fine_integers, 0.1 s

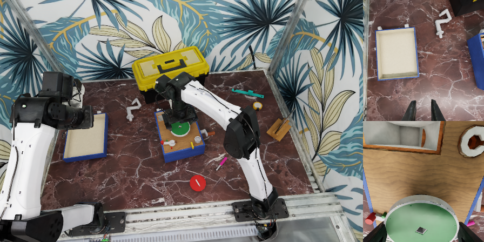R 323 -25 144, 0 2 -100, 24 -97 -2, 84. L 273 285 301, 48 0 -88, 0 -100 0, 21. Camera -139 -7 882, 55 -3 -84, -8 -100 -1
32274,-2532,14370,-30982,-3769,-60,8372,27269,28483,30075,-30404,-32,-7771,2067

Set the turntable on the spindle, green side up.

32279,-2509,13894,-30943,-3846,-105,4268,27273,28484,30079,-30401,-33,-7783,1966
